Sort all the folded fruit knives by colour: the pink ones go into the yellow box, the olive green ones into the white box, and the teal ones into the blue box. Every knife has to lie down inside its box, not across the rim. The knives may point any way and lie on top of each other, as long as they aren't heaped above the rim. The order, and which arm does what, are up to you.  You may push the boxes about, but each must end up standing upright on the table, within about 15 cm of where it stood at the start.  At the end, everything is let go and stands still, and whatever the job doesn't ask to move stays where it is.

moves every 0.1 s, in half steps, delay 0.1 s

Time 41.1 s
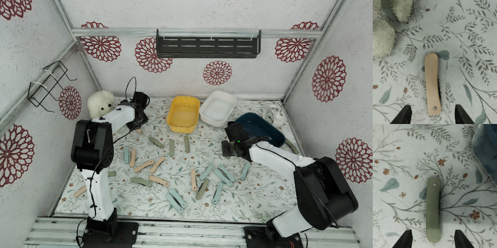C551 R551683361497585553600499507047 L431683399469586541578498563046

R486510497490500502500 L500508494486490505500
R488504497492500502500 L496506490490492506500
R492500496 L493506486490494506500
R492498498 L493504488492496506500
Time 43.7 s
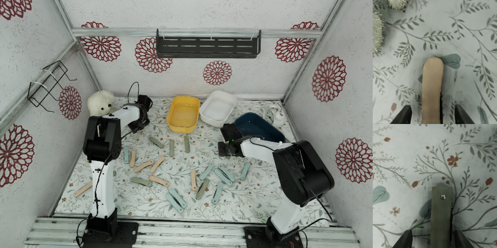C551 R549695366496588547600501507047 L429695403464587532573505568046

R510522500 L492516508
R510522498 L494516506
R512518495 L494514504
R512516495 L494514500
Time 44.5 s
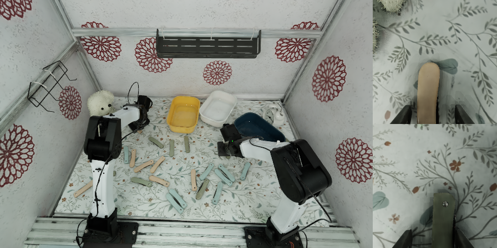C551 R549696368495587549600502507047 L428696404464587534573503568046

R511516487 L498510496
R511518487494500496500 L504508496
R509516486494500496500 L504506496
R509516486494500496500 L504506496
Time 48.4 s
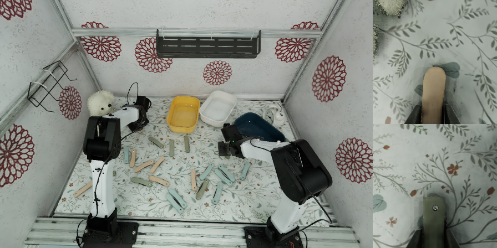C551 R549696369494586551600502508024 L428696405464587535574503567023

R503500488494500496479 L502498494496500498479
R503484486494500496479 L506482494496500498479
R505468482494500496479 L510466492496502500479
R503442484496496494490 L516440489494512500490
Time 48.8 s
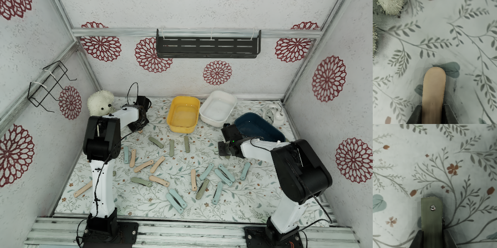C551 R549696368495586550600502508022 L428696404465587535574503567022

R501416488500492494490 L519414487494520500490
R497394512508488494490 L528390491494530500490
R490376540516484495490 L534368498498536498490
R481368575526482497490 L549354512506540498490
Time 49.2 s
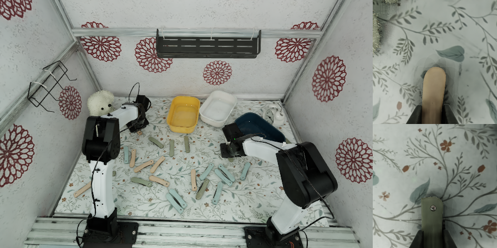C551 R552693363499591540599497510021 L429694400468591528580509560022

R478370591530480499490 L561354513508542500490
R478388597528480497490 L573372511506544500490
R479408601524478495490 L580386508506544502490
R479426603522478495490 L584402508506542502490
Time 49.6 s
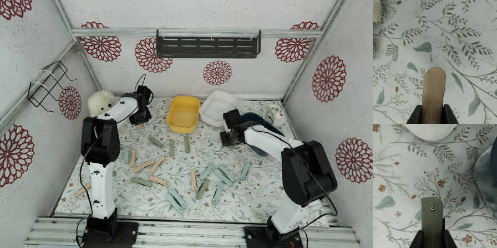C551 R552682372498589545598494516021 L436682402475592532589509544022

R479430603522478495490 L585414510506542502490
R477430605524478497490 L587426516506542502490
R473428609526478497490 L589442518506542502490
R473430611528478497490 L589464518504540502490
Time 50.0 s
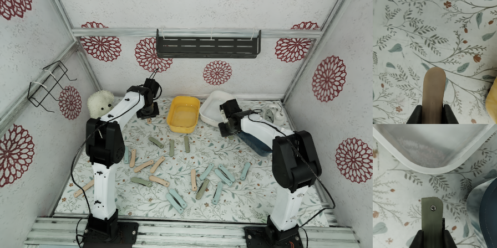C551 R552680385499589546596489524021 L449672404484592537597508524022

R473432611528478497490 L591478514502542502490
R473434609526478497490 L591482516504542502490
R475440609526478495490 L591478520508542502490
R475442607526478495490 L591478524510540502490
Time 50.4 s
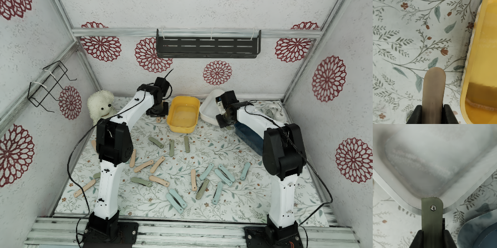C551 R550679399499587549593484532021 L462672406491592537600508503022

R475444605526478495490 L593480526512540501490
R475452605524478495490 L591486526514542501490
R475456603524478495490 L589492524514542501490
R476470597524480495490 L585500528516542501490
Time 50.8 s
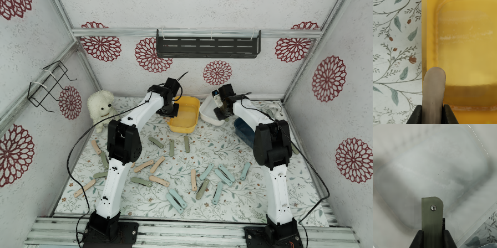C551 R549679413498585552590478539021 L476674409499592539598509482022

R476482591522480495490 L586504536518540499490
R479478563518484497490 L561492531518528499490
R480490551516484497490 L552494534520526497490
R480484543518486497490 L543492532520526497490
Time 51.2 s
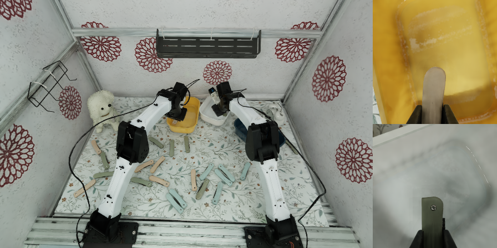C551 R549686425498584554585473546021 L487682411505592539592511462022

R476468555526486499490 L544496536522526495490
R476450553528488503490 L537496528518520497490
R476446551530490505490 L531504523514516497490
R478450549530492505490 L529500523514512497490
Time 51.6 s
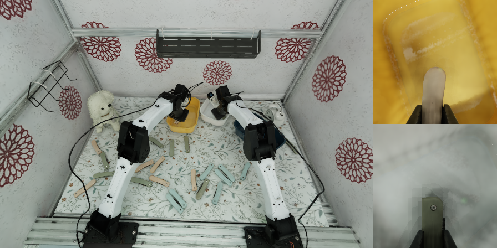C551 R549692426497586552582472550021 L490685413509590542587513453022

R478460545528492503490 L527500521514510497490
R478466541526494503490 L525498521514510495490
R480468537524494503490 L525496519514508495490
R480466537524494503490 L525494521514508495490
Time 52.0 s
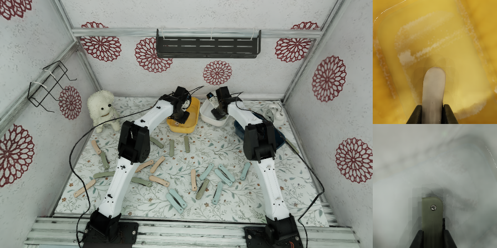C551 R548694428497584554581470551021 L491689414511590542585514449022

R480464537524494503490 L523488523514508495490
R480466535522494503490 L523488523514506495490
R481464531520496503490 L521486519512504495490
R481464529518496503490 L517484517512502495490
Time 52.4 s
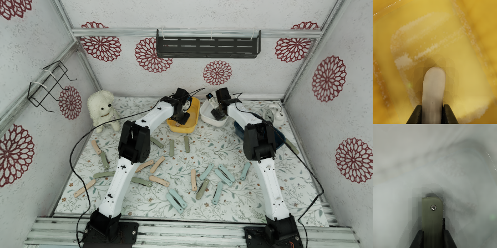C551 R548694429496582557580469551021 L492691415513589543583514446022

R483464527516496503490 L517480515512502495490
R481466525516496503490 L517478515512502495490
R481464525516496503490 L517470517512500495490
R483464525516496503490 L517466519512500495490
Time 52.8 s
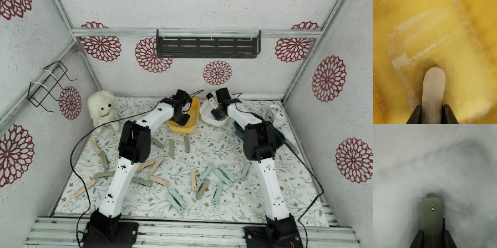C551 R548694429496582557580468551021 L492693415513590542582514445022

R483466525516498503490 L515468515512500495490
R485466521514498503490 L515470513510500496490
R489468519512498503490 L510478508506500498490
R495474514508500502490 L504482506
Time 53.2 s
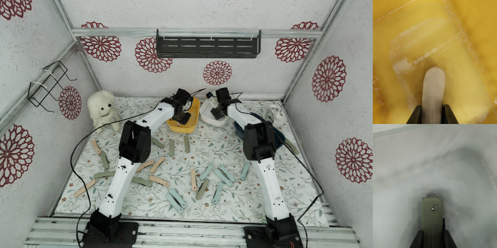C551 R548694431495580559579467551021 L493691416515588545582514445022

R494476510506500502490 L500486504
R496482506 L496498498
R498492500 L494504496
L496504496
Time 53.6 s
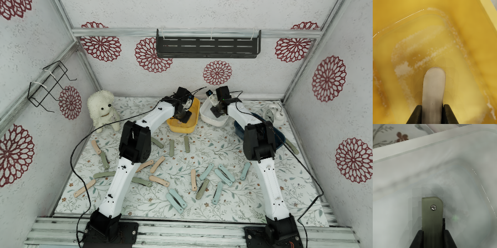C551 R547691433495578563580466550021 L495688418516587547582515445022

L496504496
L496502496
hold
hold
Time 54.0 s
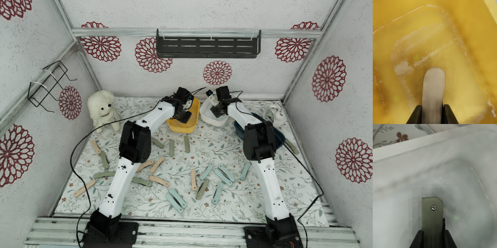C551 R547691433495578563580466550021 L494689417516587547582515445022

hold
R500498498500500500526 L498500500500500500525
R500498498500500500526 L498500500500500500525
R500482492498500500521 L498488496500500500521
R499466488 L498474494
R501442474496500500500 L495454486
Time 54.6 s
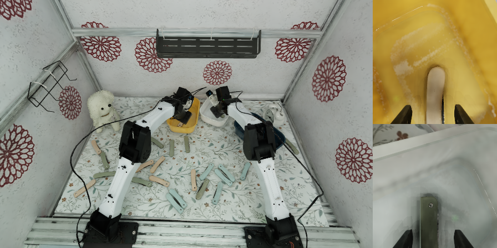C551 R547691432495578562580466550046 L494689417515587546582515445045

R500416464494498500500 L491434482
R498400448492498500500 L489412476
R497398436490498502500 L487398473506500494500
R494420422486498503500 L482408461504500494500
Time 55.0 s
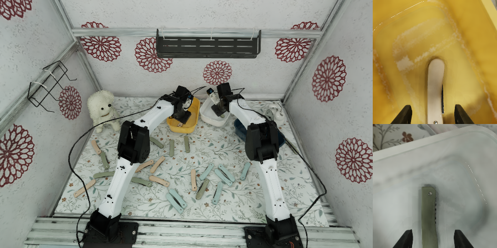C551 R548683428495580560579467551046 L493684414515588545582515445045

R496444410482498503500 L480428453
R498470404480500503500 L477452443498500496500
R498480402480500503500 L477466443498500494500
R496482404482500503500 L477472443502500492500
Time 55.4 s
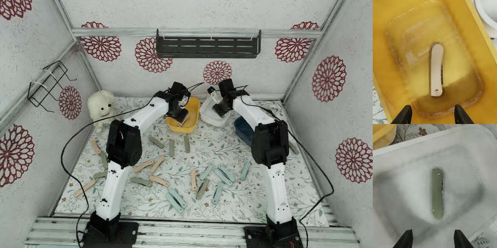C551 R547674416494584553578471555046 L489675406514589544582514444045

R494480408484500505500 L482472447504500490500
R494482408486500505500 L484474451507500488500
R494486408486502505500 L486476455507500488500
R496490408486502505500 L486486455507500488500
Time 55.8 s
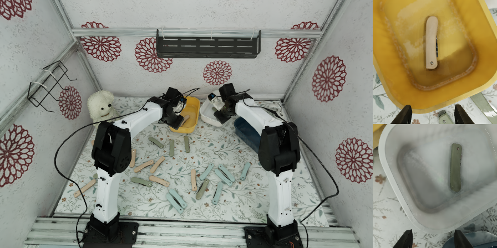C551 R547673401494589546578475558046 L484675395515590541582512444045

R494494408486502505500 L486490455507500488500
R496498408484502505500 L484494455508500490500
R496500408484500505500 L484494457508500490500
R496502408484500505500 L484494459507500488500
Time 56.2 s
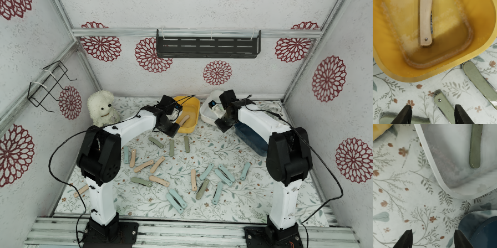C551 R546674389493591540578479559046 L480677386516590541582511443045

R496504406484502505500 L484496457507500488500
R496506406484502505500 L484500457505500488500
R496506406482502505500 L482502457506500490500
R496508406482502505500 L480504459506500490500
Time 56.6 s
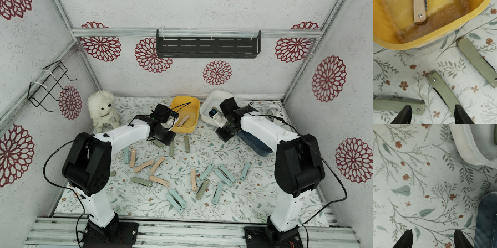C551 R546676374492594533577485562046 L476680376519590540581509442045

R498510406482502503500 L480506457506500490500
R498514404482502503500 L480506457506500490500
R498514404482502503500 L480506457506500490500
R498516404480502503500 L480506457506500490500
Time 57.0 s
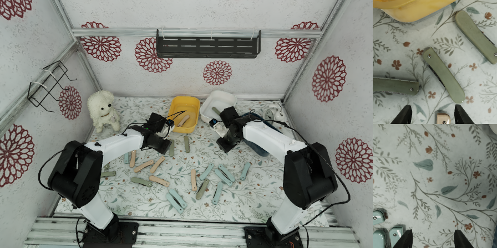C551 R545678360491596526577490563046 L471683366520590540581507442045

R498516406480502503500 L480508457504500490500
R499510432484502503500 L489502474504500492500
R501510436486504503500 L491500476504500492500
R501510442486504503500 L491500478506500492500
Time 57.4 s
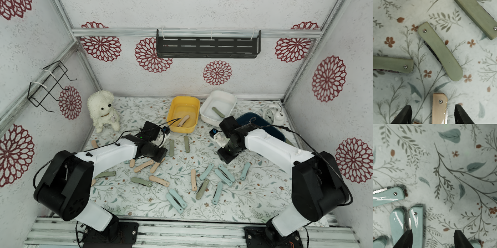C551 R545680348490598520576495564046 L468685359522589539581506442045

R501512438486502503500 L487502471504500492500
R500506452488502503500 L491500480504500494500
R500510460490502500500 L493498488504500494500
R502512464492504500500 L495498488504500494500
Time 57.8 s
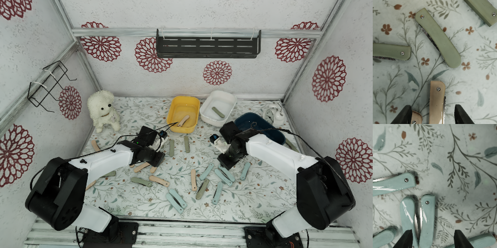C551 R545682342489598516576498565046 L465687355523589540581505442045

R502514464492502500500 L493498486502500494500
R501510470492504500500 L495498486
R499506478494502502500 L495498488
R499508478494502502500 L495500486
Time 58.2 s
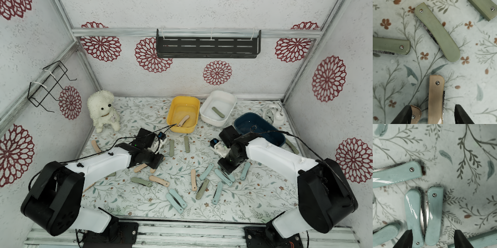C551 R545684338490599513576499564046 L464687352523589540582504442045

R501510476494502502500 L495500486
R499508478 L496498490
R499502484 L498498494
R499498488
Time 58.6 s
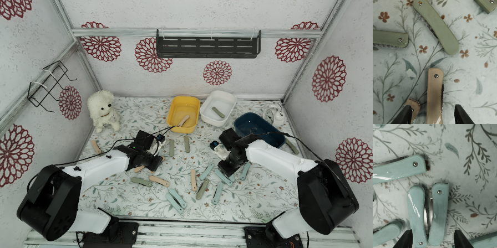C551 R545686336490599512576500564046 L463687350524589540582504442045

R500496490
R500498490
R500498490
R499498488
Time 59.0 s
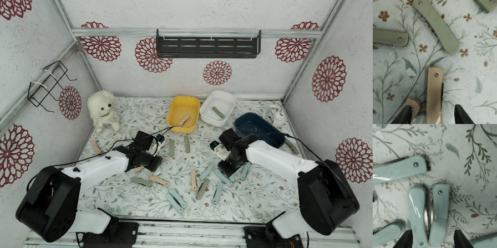C551 R545686336490599512577500564046 L463687350524588540582504442045

R502498490
R502500490
R504502492
R504502494
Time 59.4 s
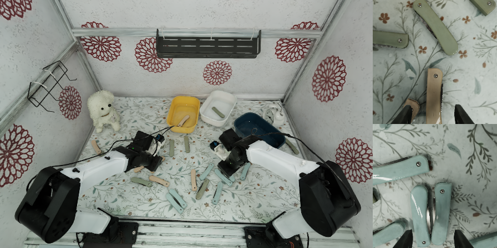C551 R544685335489599512577501564046 L463687350525588541582503442045

R502502496
hold
hold
hold
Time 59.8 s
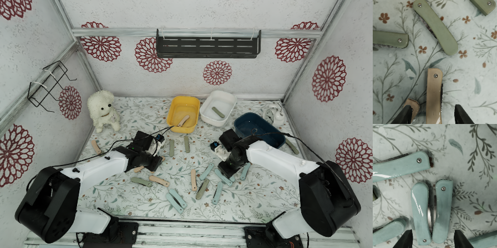C551 R545686334489599511577502564046 L463687350525588541582503442045

R496508504496500496532 L502508504
R490516508490500490532 L506514508
R488524511485500487516 L508522510
R489528515483502485500 L509530512
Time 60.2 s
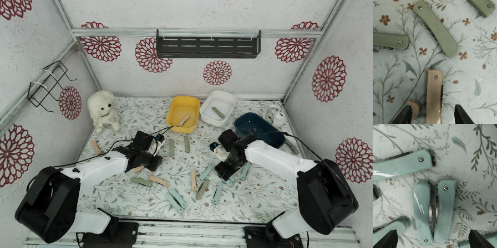C551 R544687334491599508577502564077 L464687351526587542582503442045

R496528510485502485500 L508536510
R500526508485502483500 L510534510
R504526506489502486500 L511532512
R504526508494502490500 L511530512
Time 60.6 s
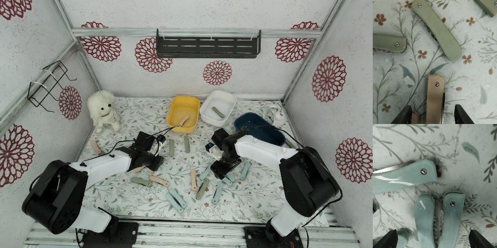C551 R541691335495600500577504563077 L464691353526587541582503442045

R506524506498502492500 L510528510
R506524508500500494500 L508526508
R506528508500500494500 L508526508
R506532506500500494500 L508528508
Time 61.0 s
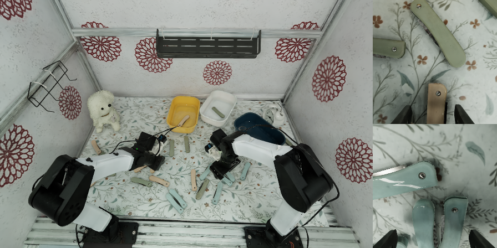C551 R541693336497600498578504563077 L465693354526587542582503442045

R506530506500500494500 L506526504
R506524506 L504520502
R506518506 L504514500
R506516506 L504514498
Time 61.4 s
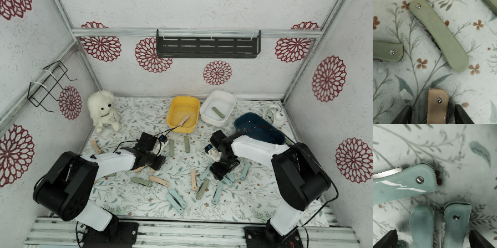C551 R541695336497600498578504563077 L466695355526587542582503443045

R506516504500500494500 L502516496
R506514504500500494500 L502516496
R506512504 L502514496
R504506502 L502508498
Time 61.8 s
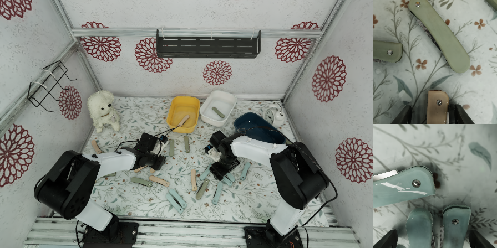C551 R542696336498600498578503563077 L466696355526587542582503443045

R502504502 L500506496
R502504502 L500506496
R502504502 L498506496
R502504500 L498506496
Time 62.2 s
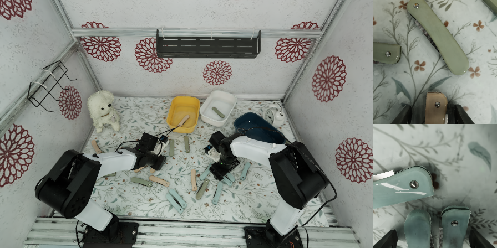C551 R542696336499600498578502563077 L467696356526587542582503443045

L498506496
R502504500 L498506496
L498506496
L498506496
L498506496
L498504494
R502502500498500498495 L498504494498500502495
R502502500498500498495 L498504494498500502495
R502502500500500500495 L498504494498500502495
R502502498500500500495 L496504494498498502495
R502502498500500500495 L494504496498498502495
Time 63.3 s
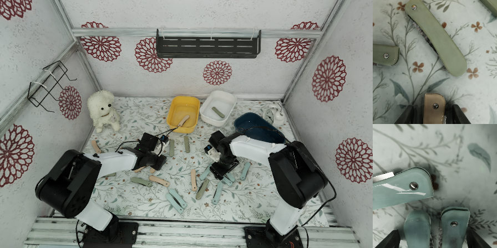C551 R542696336499600498578502563071 L467696356526587542582503442039

R504502496498500498495 L494504496498498502495
R504502496498500498495 L494504496498498502495
R504502496498500500495 L492504494498498502495
R502502498500500500495 L494504494496498502495
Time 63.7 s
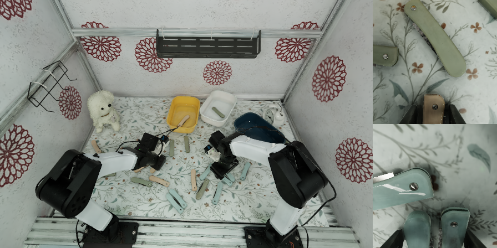C551 R542696336499600498578502563064 L467696356526587542582503442032

R502502498500500500495 L494504494496500502495
R502502496500500500495 L494504496498500502495
R504502496500500500495 L494502496498500502495
R502502496500500500495 L496502496498500500495
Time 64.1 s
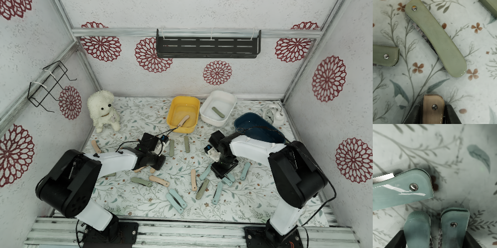C551 R542696336499600498578502563057 L467696356526587542582503443025

R504502494498500498495 L496502496498500500495
R504502494498500498495 L498502494498500500495
R504502496498500500495 L498502494498500500495
R502502498500500500495 L498502494498500500508
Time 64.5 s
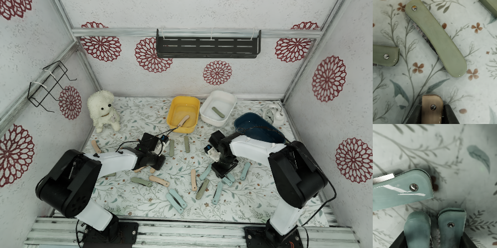C551 R542696336499600498578502563051 L467696356526587542582503443023

R502502496500500500495 L498502494
R502502496500500500495 L498502494
R504502496500500500495 L498502494
R504502496498500498495 L498502494
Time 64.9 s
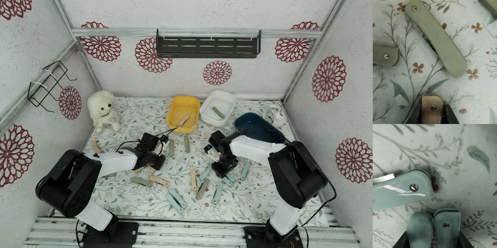C551 R542696336499600498578502563046 L467696356526587542582503443023

R504486496498500498495 L498486492498500500506
R506468498498500498506 L495468488
R514446509502504498500 L496442490
R523424519504508498500 L500414504502500494500
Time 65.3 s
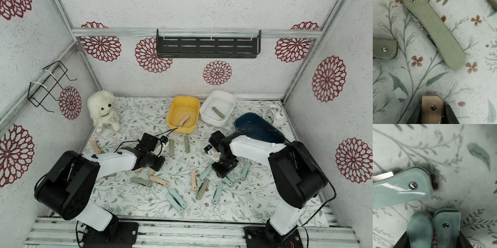C551 R542696336500600497578502563046 L466696353524589538582502443023

R534412539508512500500 L520396539510500490500
R542408544510516502500 L537382574517498483500
R548412546510516502500 L552390596519498481500
R550416546512514501500 L557408602517498479500
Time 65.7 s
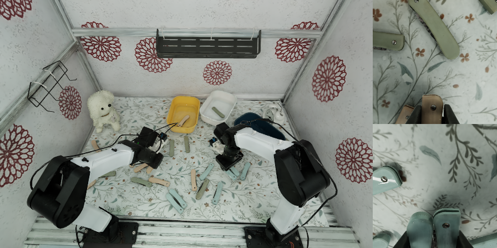C551 R548689342502600498583500556046 L466687353523591534582501443023

R550422546512512501500 L557430602513498481500
R552424548512510499500 L559438603513498481500
R552428550510510500500 L561434607515498479500
R552434552510510500500 L563430611517498477500
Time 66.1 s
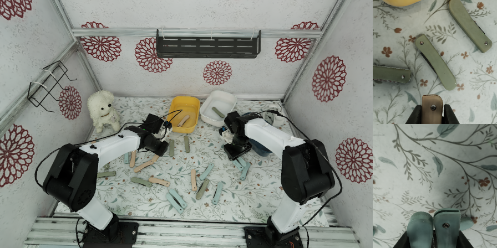C551 R556681350503600502588497547046 L472682364525591533582498443023

R554444550508512500500 L563430613519498477500
R556450548506512500500 L563432613517498477500
R556452550508512500500 L563432611517498477500
R554450552510510500500 L563430609517498477500
